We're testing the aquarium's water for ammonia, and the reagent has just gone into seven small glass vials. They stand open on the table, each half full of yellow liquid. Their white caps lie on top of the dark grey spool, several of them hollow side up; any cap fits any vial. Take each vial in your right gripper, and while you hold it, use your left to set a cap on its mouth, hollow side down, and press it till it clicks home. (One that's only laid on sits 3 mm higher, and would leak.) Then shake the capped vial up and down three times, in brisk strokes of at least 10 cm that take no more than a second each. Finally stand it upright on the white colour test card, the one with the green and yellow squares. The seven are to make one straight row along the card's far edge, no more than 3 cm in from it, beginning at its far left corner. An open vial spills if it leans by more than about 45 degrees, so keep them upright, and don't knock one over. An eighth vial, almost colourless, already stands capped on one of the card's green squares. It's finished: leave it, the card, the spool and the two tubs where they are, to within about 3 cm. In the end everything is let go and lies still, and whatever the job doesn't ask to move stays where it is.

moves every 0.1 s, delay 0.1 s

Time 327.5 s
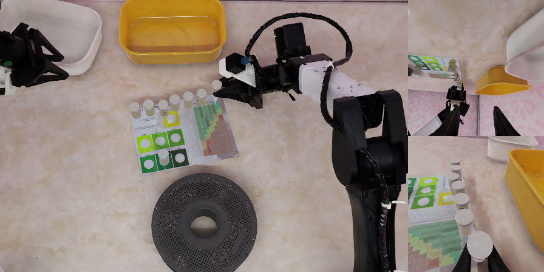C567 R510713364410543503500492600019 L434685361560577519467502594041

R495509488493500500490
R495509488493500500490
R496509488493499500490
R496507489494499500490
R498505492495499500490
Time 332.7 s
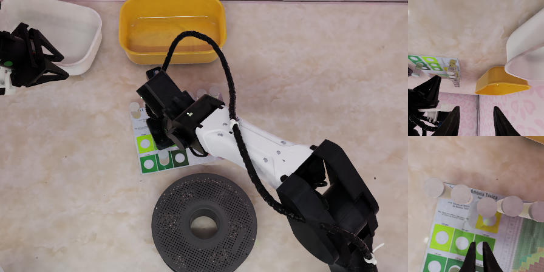C567 R485711342477589540590503544009 L434685361560577519467502594041

R500491517508504501500
R500490517508504501500
R500489517508504501500
R500489517508504501500
R500490515507504501500
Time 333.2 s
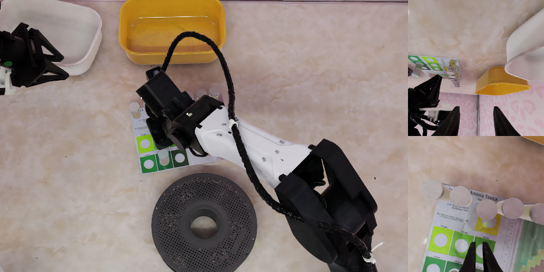C567 R485710344478588542590502543009 L434685361560577519467502594041

R500491512506503501500
R500493508504502501500
R500496504
R500498501
hold
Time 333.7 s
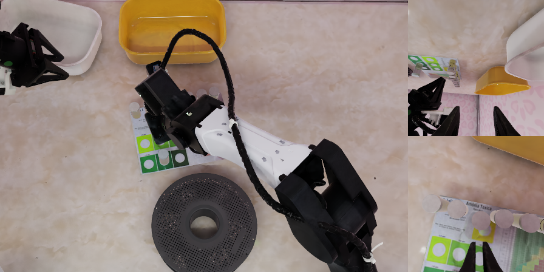C567 R485709346478586547591500542009 L434685361560577519467502594041

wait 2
R500505500
R500511500
R500516500499500499500
R502521500
R503524499497499498500
R503522500497499498500
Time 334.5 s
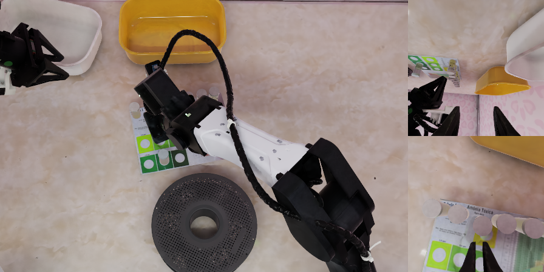C567 R484712347478585548591501541009 L434685361560577519467502594041

R502518501
R501516501
R499514501
R498511502
R496507503
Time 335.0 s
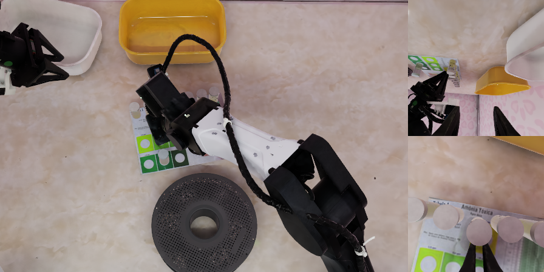C567 R484716348479586547591500541009 L434685361560577519467502594041

R496505504
R497504504
R498505503
R499507501
R499508500498498499500
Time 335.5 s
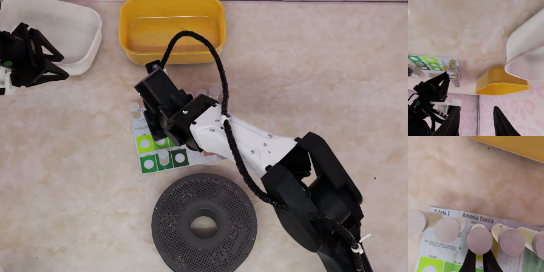C567 R483715351478585548592501540009 L434685361560577519467502594041

R499508499497498498500
R500508499497498498500
R500507499497498498500
R502508497497498498500
R502509496497498498500
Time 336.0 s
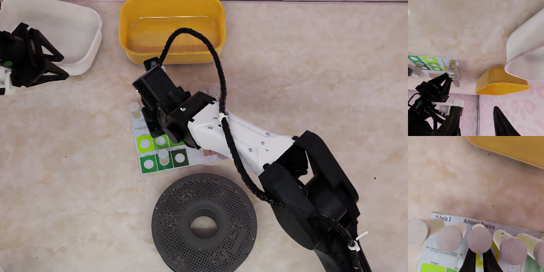C567 R482715352478585548592501540009 L434685361560577519467502594041

R502509496497498498500
R502509496497498498500
R502509496497498498500
R502509496497498498500
R502507496497498498500
R502505496498498499500
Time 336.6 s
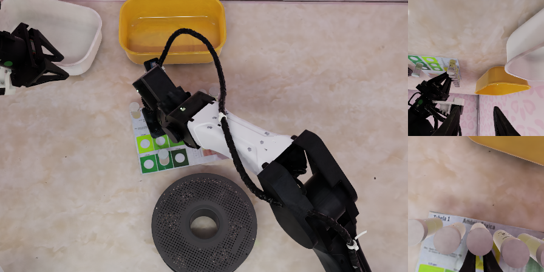C567 R482717351479586546591501541009 L434685361560577519467502594041

R501502498
hold
hold
hold
R501500496
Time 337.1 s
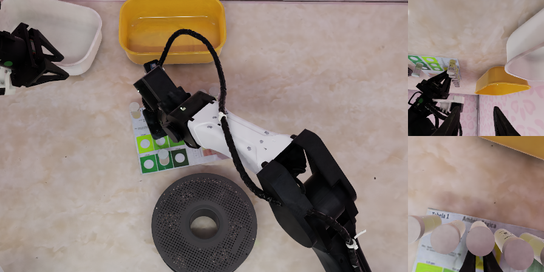C567 R482717351478586546591501542009 L434685361560577519467502594041

R501500493
R503497490
R505492488
R505479489
R504469489
R502455491
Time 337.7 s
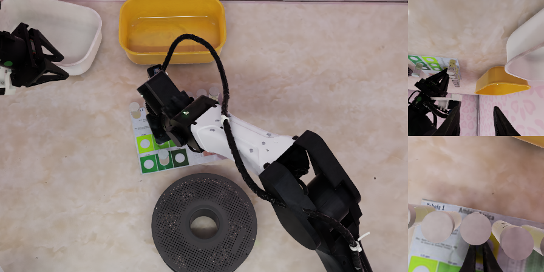C567 R485718349480588544591500542009 L434685361560577519467502594041

R501444491
R506438491503500502540
R511438491505501503540
R523449488505501503532
R533462486505501503512
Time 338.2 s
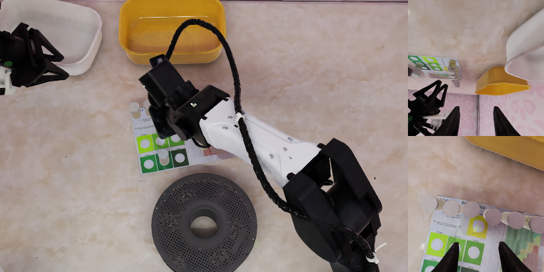C567 R490701345479586546591500542057 L434685361560577519467502594041

R542475485504500501506
R542479490505500502500
R538478493506500504500
R535476493507499505500
R534476493508499505500
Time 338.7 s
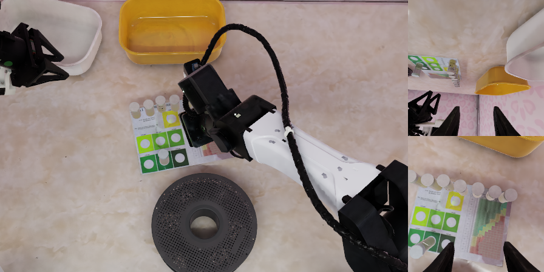C567 R508697339480586547592499540059 L434685361560577519467502594041

R534477493508498505500
R535479492508498505500
R535480492508498504500
R534481492508498504500
R529482493507498504500
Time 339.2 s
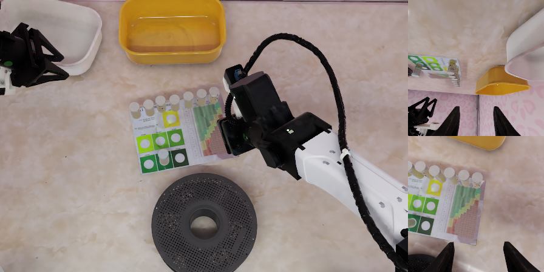C567 R524693335479584551592499539059 L434685361560577519467502594041

R520485495506498504500
R516486496506497503500
R513488495505497503500
R512489495505498503500
R510488497505498503500
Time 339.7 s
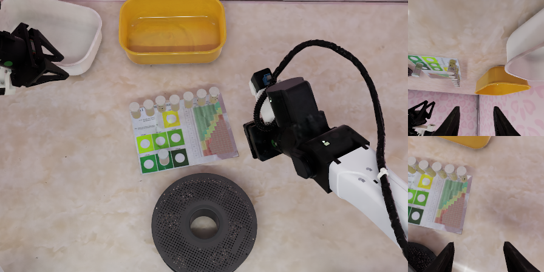C567 R533691333477582553592499540059 L434685361560577519467502594041

R508489497504498502500
R506490498504498502500
R506491497504499502500
R506493496503499502500
R506492496503499502500
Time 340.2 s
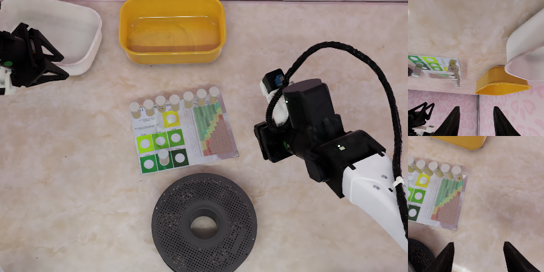C567 R537689332477581554591499541059 L434685361560577519467502594041

R506491497503499502500
R504493496503499502500
R501494496502499502500
R500496497
R499495498
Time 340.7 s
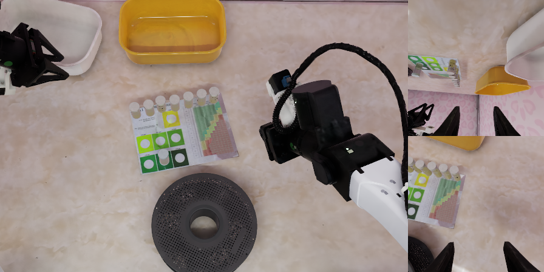C567 R538689332476580555591499541059 L434685361560577519467502594041

R499495498
R499495498
R499496498
R500497499
hold
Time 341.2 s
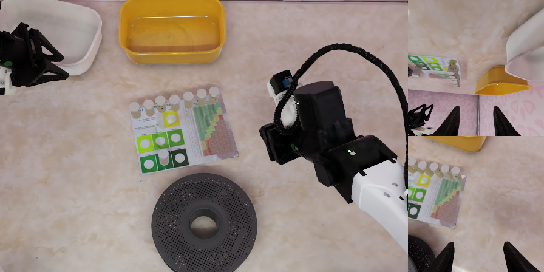C567 R538687331475579556591500541059 L434685361560577519467502594041

hold
hold
hold
hold
hold
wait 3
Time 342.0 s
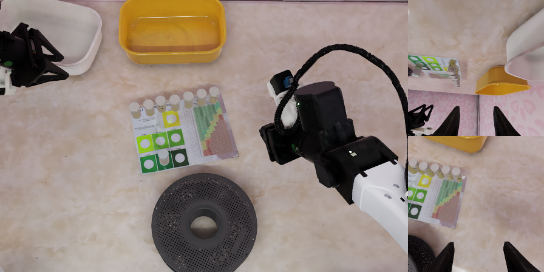C567 R538687331474579556591500541060 L434685361560577519467502594041

hold
hold
hold
hold
hold
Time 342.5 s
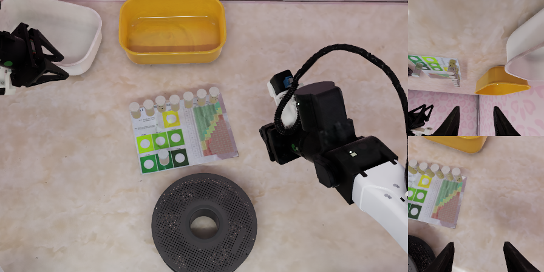C567 R538687331474579556591500541060 L434685361560577519467502594041

done
